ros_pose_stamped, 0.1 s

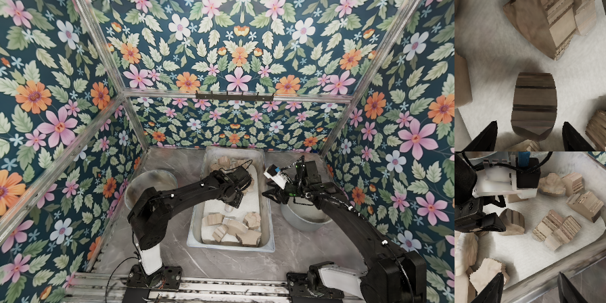R 292 -127 217, 35 70 -62, 89 -46 -2, 52. L 290 27 128, 32 -8 -94, -36 -93 -5, 63. Camera -118 34 865, 69 2 -72, 4 -100 1
right_pose: {position: {x: 0.2917, y: -0.1273, z: 0.2175}, orientation: {x: -0.772, y: -0.464, z: -0.365, w: 0.234}}
right_gripper: {position: 0.0523}
left_pose: {position: {x: 0.2898, y: 0.0274, z: 0.1276}, orientation: {x: 0.968, y: -0.187, z: 0.169, w: 0.009}}
left_gripper: {position: 0.0633}

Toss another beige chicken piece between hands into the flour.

right_pose: {position: {x: 0.2917, y: -0.1273, z: 0.2174}, orientation: {x: -0.772, y: -0.464, z: -0.364, w: 0.235}}
right_gripper: {position: 0.0533}
left_pose: {position: {x: 0.2956, y: 0.0217, z: 0.1102}, orientation: {x: 0.965, y: -0.199, z: 0.172, w: 0.017}}
left_gripper: {position: 0.0638}
